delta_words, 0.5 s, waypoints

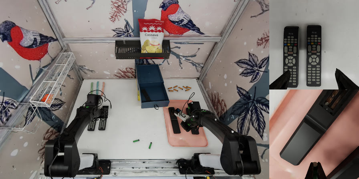R 333 829 358, -12 97 20, 79 -3 61, 9. L -244 771 426, 0 89 45, 100 0 0, 80. Camera 880, -1 77 64, 100 1 0

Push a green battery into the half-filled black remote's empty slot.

R right 39 up 20 away 69 tipaway 5 cw 18 tipleft 2 close 9 L right 0 tipaway 0 close 1
